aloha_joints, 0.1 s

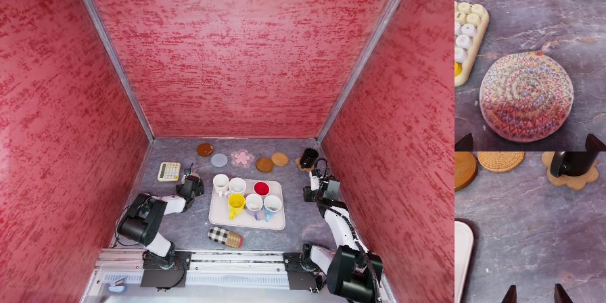R joints -15 61 32 -19 -11 -11, 294 -356 111, 70 0 -72, 0 -100 0, 32. L joints -19 90 29 15 -22 -20, 355 247 36, 74 13 -66, 17 -99 -1, 95. Camera -149 37 928, 64 1 -76, 1 -100 0
[-0.325, 1.562, 0.515, 0.263, -0.378, -0.351, 1.00, -0.263, 1.056, 0.566, -0.326, -0.191, -0.193, 0.34]

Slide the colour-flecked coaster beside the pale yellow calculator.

[-0.331, 1.694, 0.488, 0.420, -0.431, -0.385, 1.00, -0.263, 1.056, 0.566, -0.326, -0.191, -0.193, 0.33]
